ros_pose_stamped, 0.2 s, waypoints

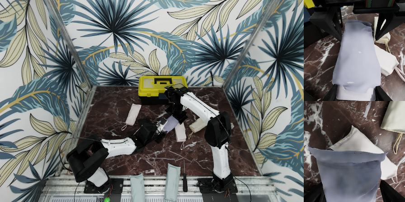R 357 -103 109, 1 -6 -100, -73 -68 3, 85. L 284 -17 103, 60 -62 -50, -72 -70 0, 52. Camera -110 61 881, 62 -1 -78, 0 -100 1
right_pose: {position: {x: 0.3572, y: -0.1032, z: 0.1087}, orientation: {x: 0.917, y: -0.399, z: 0.017, w: 0.025}}
right_gripper: {position: 0.0853}
left_pose: {position: {x: 0.2842, y: -0.0173, z: 0.1027}, orientation: {x: 0.798, y: -0.337, z: 0.460, w: 0.193}}
left_gripper: {position: 0.0523}

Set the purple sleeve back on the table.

right_pose: {position: {x: 0.3623, y: -0.1039, z: 0.1031}, orientation: {x: 0.915, y: -0.402, z: 0.027, w: 0.026}}
right_gripper: {position: 0.0744}
left_pose: {position: {x: 0.2842, y: -0.0172, z: 0.1026}, orientation: {x: 0.798, y: -0.337, z: 0.460, w: 0.193}}
left_gripper: {position: 0.0111}
